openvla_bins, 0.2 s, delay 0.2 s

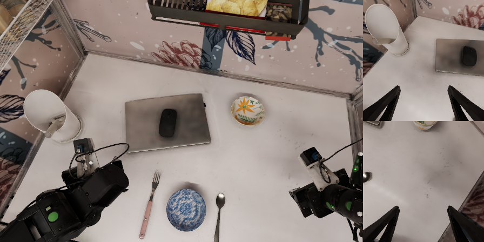R 337 174 588, -2 4 100, 91 -41 4, 86. L -225 119 607, -20 -34 92, 97 -18 15, 86. Camera 758, 0 -43 -90

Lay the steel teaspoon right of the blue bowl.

128 128 128 128 128 128 255 129 128 128 128 128 128 255
